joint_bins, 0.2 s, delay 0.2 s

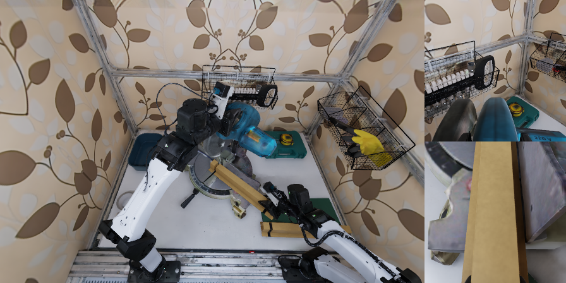R joints 20 55 26 -14 -20 -18, 244 -150 114, 52 57 -63, 74 -68 0, 30. L joints -36 94 123 -34 7 1, 367 17 531, 73 -68 -9, -68 -73 0, 36. Camera -92 96 909, 65 -2 -76, -1 -100 2

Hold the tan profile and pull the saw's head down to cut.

128 128 128 128 128 128 28 128 125 125 129 128 128 145
